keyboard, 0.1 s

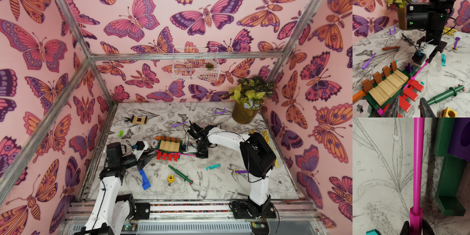R 128 850 398, -3 100 0, 7 0 100, 12. L -127 701 344, 83 27 48, 50 0 -86, 28. Camera 885, -1 78 63, 100 2 0

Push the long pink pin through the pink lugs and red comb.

R> x2 L> x1
